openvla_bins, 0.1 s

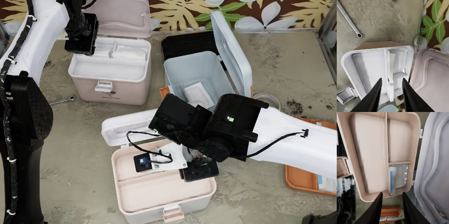R 37 100 653, -17 30 94, -22 -94 27, 42. L -214 -180 845, 3 20 98, 10 -98 20, 42. Camera 789, 0 -54 -84

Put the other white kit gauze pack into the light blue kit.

128 128 128 128 128 128 112 128 128 128 128 128 128 112
